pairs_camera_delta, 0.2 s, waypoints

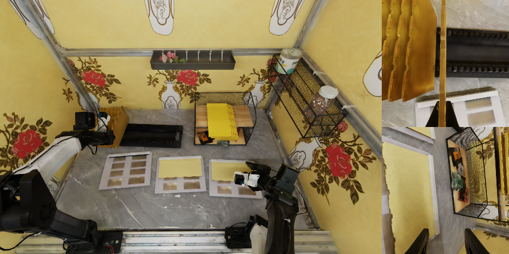R 249 183 729, -33 -25 91, 13 -97 -22, 43. L -384 51 813, 10 5 99, 99 -3 -10, 4. Camera 799, -1 -64 -77

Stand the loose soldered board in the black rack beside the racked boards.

R: position x=+0 y=+0 z=+0 rotation rx=-0.3 ry=+0.0 rz=-0.1 grip=+1 | L: position x=-6 y=+22 z=+23 rotation rx=+0.3 ry=-0.3 rz=+0.7 grip=-4
